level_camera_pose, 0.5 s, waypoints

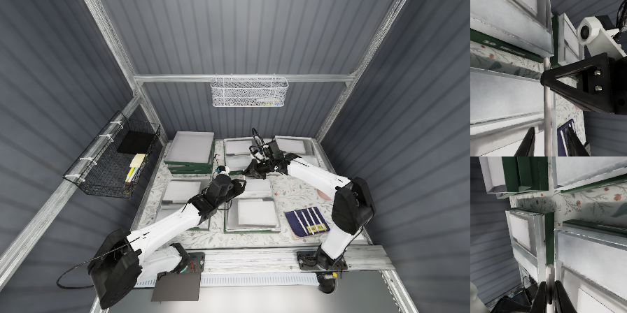R 48 629 398, -77 64 8, 64 77 -3, 7. L 29 618 335, 61 48 63, 62 -78 0, 27. Camera 798, 0 78 63, 100 1 0
R512657350423564508564577497007 L507654334561548563562422500027

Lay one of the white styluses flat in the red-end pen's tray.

R510653351421561510561579500000 L507654335560548564562421501028
